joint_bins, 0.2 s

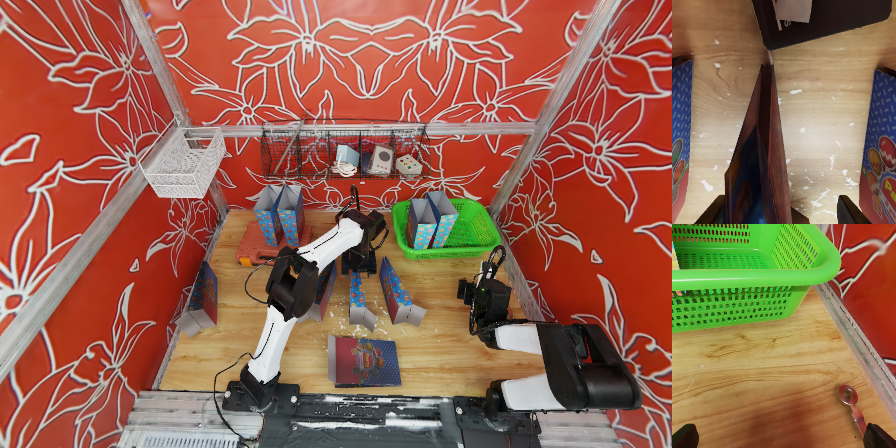R joints 4 82 16 39 19 -2, 346 -341 77, 86 -29 -42, -24 -95 18, 94. L joints -37 126 113 -77 2 -39, 340 52 96, -3 -3 -100, 7 -100 3, 59. Camera -151 72 881, 67 6 -74, 7 -100 -2

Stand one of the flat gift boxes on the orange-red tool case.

128 128 128 128 128 128 255 128 128 128 128 128 128 156
